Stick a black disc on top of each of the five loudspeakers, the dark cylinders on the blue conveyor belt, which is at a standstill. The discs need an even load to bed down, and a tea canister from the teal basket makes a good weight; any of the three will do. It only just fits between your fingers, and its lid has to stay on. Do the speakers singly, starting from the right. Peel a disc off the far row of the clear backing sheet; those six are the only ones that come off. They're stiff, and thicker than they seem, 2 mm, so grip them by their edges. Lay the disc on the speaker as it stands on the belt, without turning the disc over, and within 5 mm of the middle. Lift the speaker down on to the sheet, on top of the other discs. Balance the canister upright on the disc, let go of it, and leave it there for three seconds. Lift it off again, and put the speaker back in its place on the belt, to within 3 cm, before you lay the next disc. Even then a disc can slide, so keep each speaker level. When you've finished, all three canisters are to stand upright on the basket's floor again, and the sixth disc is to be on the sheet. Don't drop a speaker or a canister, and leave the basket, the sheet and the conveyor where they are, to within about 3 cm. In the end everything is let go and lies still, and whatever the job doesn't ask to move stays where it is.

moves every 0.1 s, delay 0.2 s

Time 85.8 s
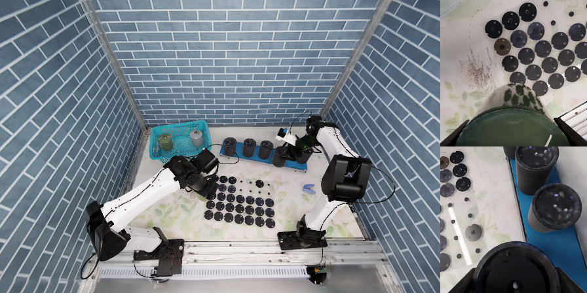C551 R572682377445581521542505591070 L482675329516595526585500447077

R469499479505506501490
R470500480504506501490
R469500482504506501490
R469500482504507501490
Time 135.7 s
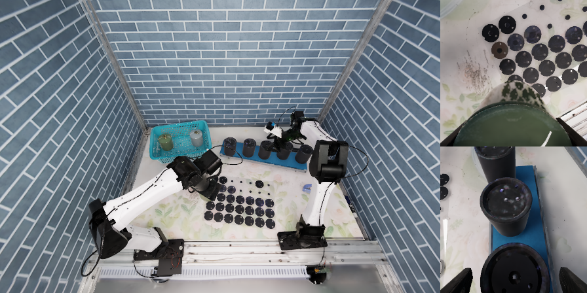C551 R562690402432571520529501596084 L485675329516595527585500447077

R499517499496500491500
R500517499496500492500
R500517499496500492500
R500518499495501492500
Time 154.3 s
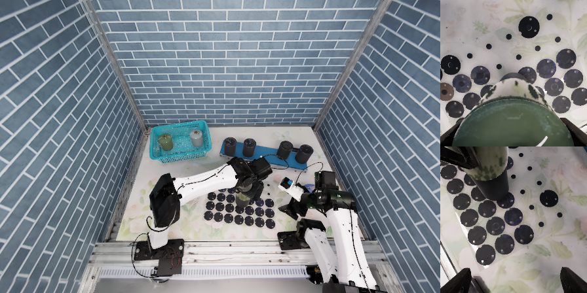C551 R566688321450580534557500582086 L526686333516595527585501448089

hold
L501501502
L502501504
L502501504
L501503502
L499503501
L498503501
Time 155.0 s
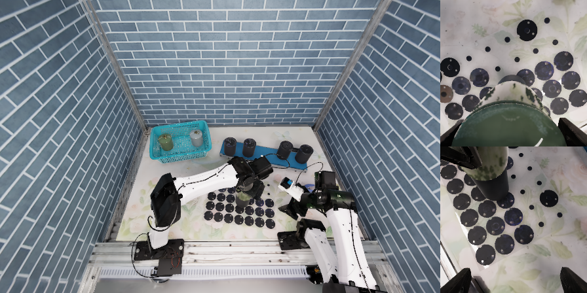C551 R566688321450580534557500582086 L527685334517595527585500447089

L498503501
L498503501
L498503501
L498503501
L499502501
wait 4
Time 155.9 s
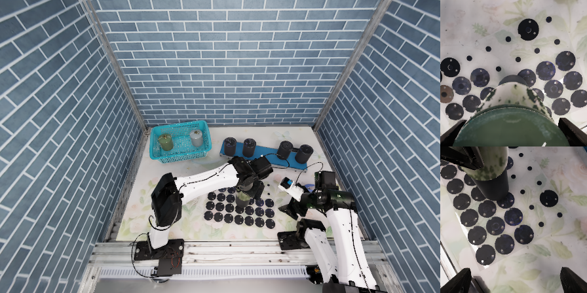C551 R566688321450580534557500582086 L527686334516595527585501447089

hold
hold
hold
hold
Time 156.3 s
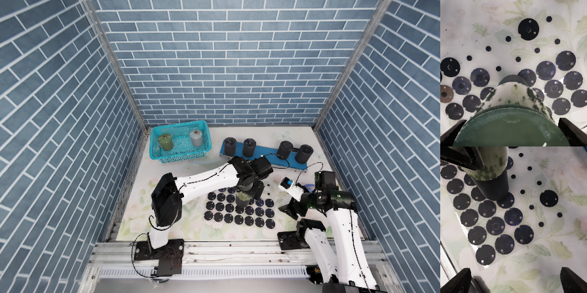C551 R566688321450580534557500582086 L527686334516595527585501447089

hold
hold
hold
hold
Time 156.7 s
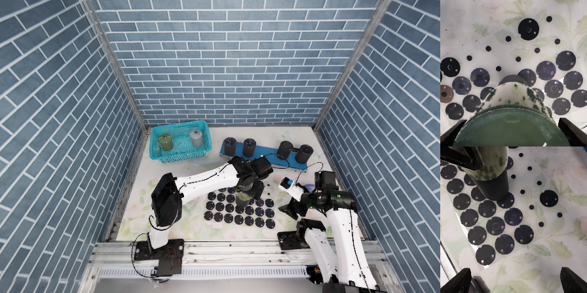C551 R566688321450580534557500582086 L527686334516595527585501447089

hold
hold
hold
hold
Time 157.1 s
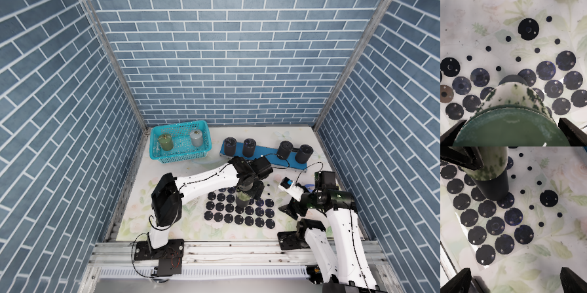C551 R566688321450580534557500582086 L527686334516595527585501447089

hold
hold
hold
hold
